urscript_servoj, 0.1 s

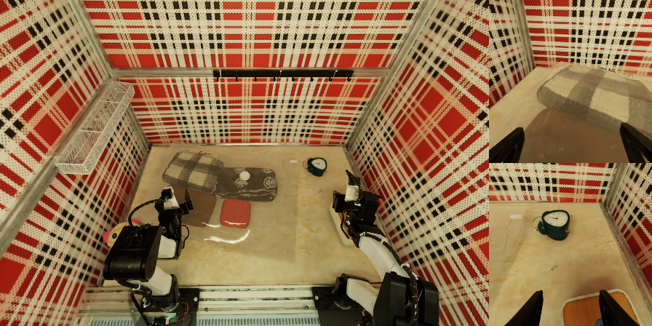R joints -13 64 27 10 -6 -7, 349 -366 145, 88 -10 -46, -8 -99 6, 54. L joints -1 91 11 74 -12 -4, 364 331 125, 98 17 -11, 18 -98 6, 92. Camera -107 53 912, 63 -2 -78, -1 -100 1
servoj([-0.2246, 1.1213, 0.4731, 0.1800, -0.1107, -0.1139]) # right
rq_move(104) # right
servoj([-0.0096, 1.5850, 0.1902, 1.2910, -0.2077, -0.0685]) # left
rq_move(0) # left

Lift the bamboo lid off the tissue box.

servoj([-0.3604, 1.1206, 0.6880, -0.3820, -0.2530, -0.3199]) # right
rq_move(150) # right
